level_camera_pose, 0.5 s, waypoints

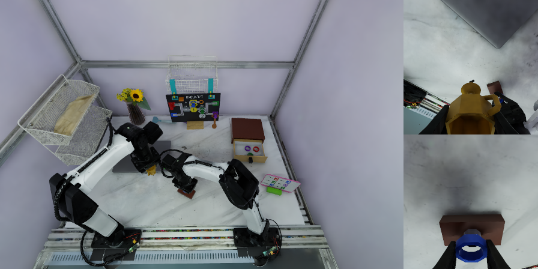R -72 836 335, -1 100 0, 87 1 -48, 33. L -221 695 371, 1 100 1, 77 -1 64, 44. Camera 881, 1 78 63, 100 -1 0
R482709334499600500587501452033 L445674343501600501577499564044

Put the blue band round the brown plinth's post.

R482711333499600500587501452000 L445674343501600501577499564000
